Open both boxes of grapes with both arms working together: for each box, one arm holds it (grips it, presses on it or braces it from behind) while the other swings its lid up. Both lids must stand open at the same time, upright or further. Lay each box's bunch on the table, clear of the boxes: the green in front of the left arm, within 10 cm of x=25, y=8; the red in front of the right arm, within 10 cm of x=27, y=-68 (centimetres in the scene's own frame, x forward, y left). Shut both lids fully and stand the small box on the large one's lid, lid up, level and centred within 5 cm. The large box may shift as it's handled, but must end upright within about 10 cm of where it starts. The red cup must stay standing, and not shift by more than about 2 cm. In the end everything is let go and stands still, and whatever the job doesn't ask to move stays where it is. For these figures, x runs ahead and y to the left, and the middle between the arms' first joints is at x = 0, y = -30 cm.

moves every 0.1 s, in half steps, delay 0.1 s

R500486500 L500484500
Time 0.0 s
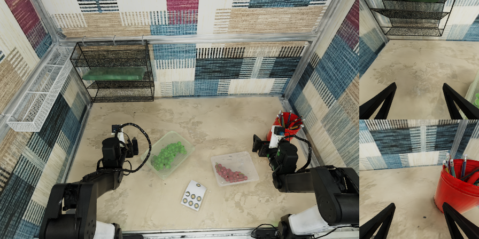C551 R592686381501525597600506497091 L437688378495543590600500505091

R500472500 L500468500
R481448499498490496500 L503452492493490490500
R462424502499480494500 L508432489488480479500
R419442504492452487500 L509444484475460460491
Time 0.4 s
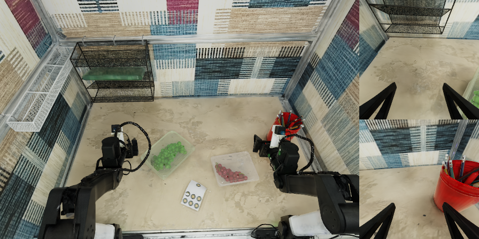C551 R591681380499526597600505500091 L437684377495547588600496508091

R382478497481428479500 L507478473459446447491
R356520488471412472495 L501520461444436438490
R343532482469404468495 L498544447434430434494
R339528479472402470495 L500552441431426431492
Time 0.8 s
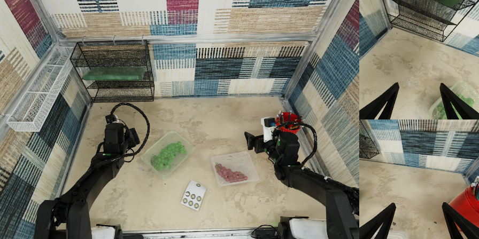C551 R573677381468535588593496535086 L440678377490563577590473534077

R341528475473400469500 L505552437432426430494
R344526470475400470500 L509546433432426430491
R348526468473400469500 L514540432433428428494
R350526462472400470495 L517536431433428428492
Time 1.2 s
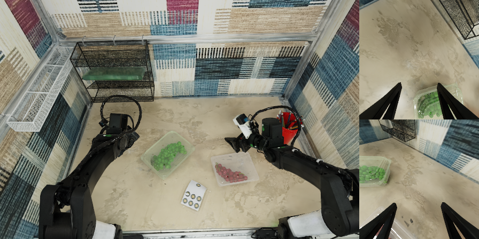C551 R551679381441549564569491571085 L442683372493584554565463566068

R354528457472400470495 L519532432434428426494
R368530451471406472500 L526530433434430426491
R383530447470412474500 L530524433434430426494
R419526445473430479500 L532518437438434429493
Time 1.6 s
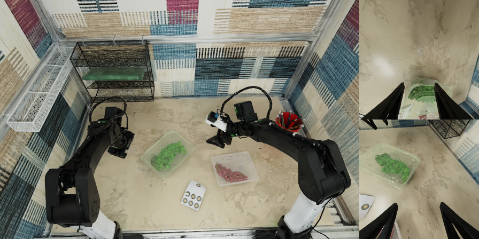C551 R527681381427563526527492596081 L443687367510596528525471592057

R448522446477446484500 L535512441441438431495
R480516449480468491500 L530504450453450445500
R493508461483480496500 L529498459462462456500
R498502472488488499500 L522492472475478473500
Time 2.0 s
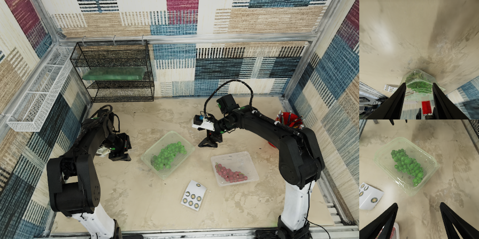C551 R518684377429571504503497600081 L445691362532594512491491599051

R495500479492492501500 L518490478483488483500
R493498485492494501500 L512490484486494488500
R492498487493494503500 L508490486489496492500
R493498490493496503500 L506492485489496495500
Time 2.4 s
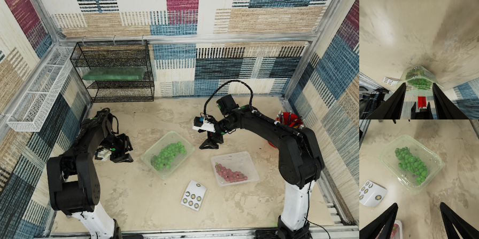C551 R519684375430571500500500600081 L447690360538592509485496599051

R494500491496496502500 L503494485489496495500
R497500493 L503494485491496496500
L503496490492498497500
L502498494
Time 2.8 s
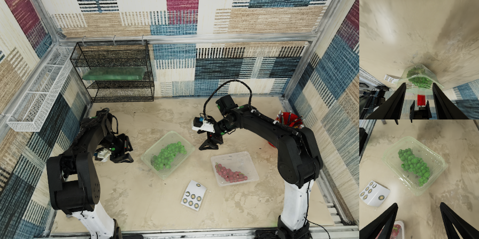C551 R518685373429571498499502600081 L448689359540591507483500599051

hold
hold
hold
hold
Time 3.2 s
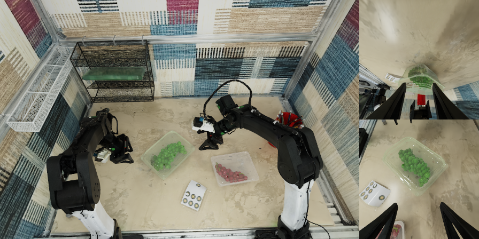C551 R518684373429571497498502600081 L448689358540591505483502598051

hold
R489512502 L504518505
R479524502 L509534509
R459550503 L518566513
R444570502 L526594516502502501500
R447568502497506498500 L536584515
R460558501498508496500 L537560521506502502500
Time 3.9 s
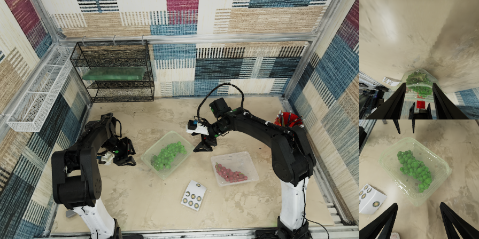C551 R509691373428570495495501600081 L451700359541591502483506598051

R475542504500510497500 L531526522509500501500
R484534506501510496500 L524512517508498503500
R483530503500510497500 L525510510
R478528499498508496500 L527512504503500500500
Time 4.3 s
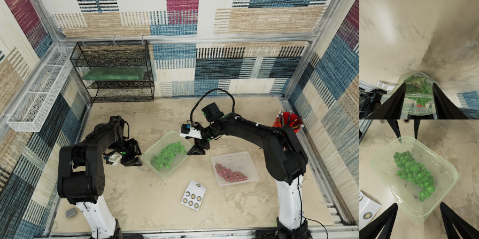C551 R505694373428569496496501600081 L455702362541591505483502599051

R475524497497506498500 L528512502
R473522496497506498500 L529512504501500498500
R467520494 L538510505503500495500
R460520494497504500500 L547508506503500492500
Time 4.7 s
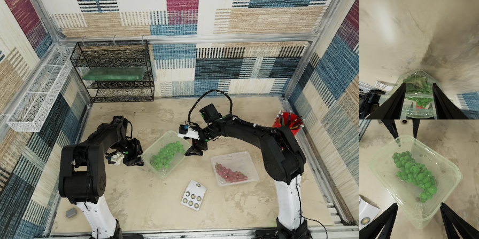C551 R503695373428569497498502600081 L457703362539592505482503598051

R454518492 L545508505504502491500
R449518488 L545506505505504489500
R449510488 L545506505505506489500
R452502488498498503500 L545506505506508487500
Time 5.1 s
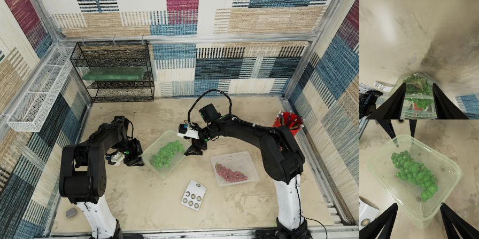C551 R503696374428570498500503600081 L457703362537593504479504598051

R452496488 L548506505506508487500
R450490487497496505500 L548506505506510487500
R450484487495496507500 L548506505506510487500
R452478485494496508500 L548506505506510487500
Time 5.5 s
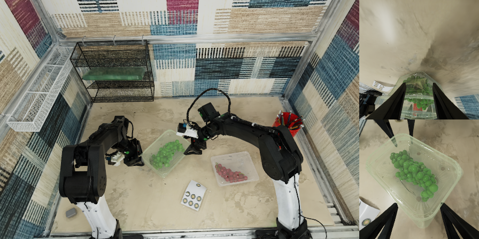C551 R502695374430571497501505600081 L456703362537593505478504598051

R450474484494496508495 L548506505506510487500
R450470484495496511495 L548506505506512487500
R450466484495496511495 L549504503508512486500
R450464484494496513506 L549504503508512486500
